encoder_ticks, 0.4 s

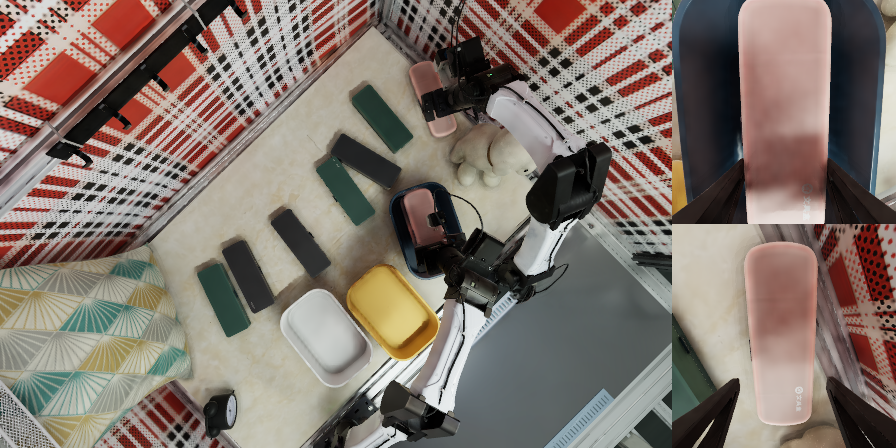R joints -21 128 102 -48 1 2, 459 -488 49, 24 -12 -96, -41 -91 1, 86. L joints -72 142 129 -60 -14 -44, 206 -207 64, 30 -19 -93, -44 -90 4, 74. Camera 400 -42 882, 2 -2 -100, -69 -72 0
1804,3501,3203,1501,2057,2071,86,1223,3668,3513,1368,1893,1542,74

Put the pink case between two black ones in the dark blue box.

1804,3501,3202,1501,2057,2072,88,1222,3690,3520,1361,1888,1548,58
